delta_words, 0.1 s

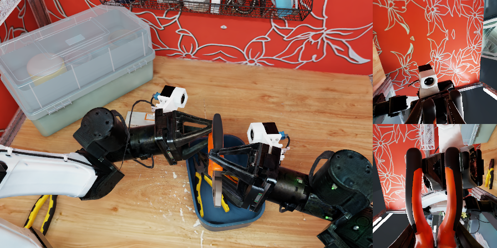R 50 423 256, -95 -7 31, -8 100 -2, 47. L 48 434 332, 97 -23 3, -22 -97 -9, 31. Camera 724, 1 78 63, 100 -1 0

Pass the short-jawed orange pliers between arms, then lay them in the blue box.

R right 2 up 2 near 1 tipaway 0 close 44 L left 20 down 7 near 1 tipnear 1 ccw 1 tipleft 3 open 1
